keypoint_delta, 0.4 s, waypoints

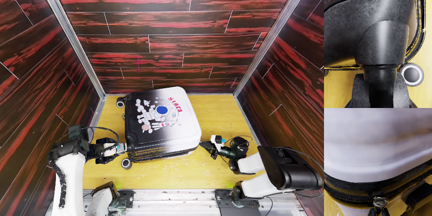R 220 690 295, -89 15 42, 43 2 90, 8. L -225 603 231, 43 82 37, 14 35 -93, 52. Camera 797, -1 78 63, 100 1 0

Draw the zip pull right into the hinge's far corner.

R500509590490486456476488451 L499499501493487540503513468
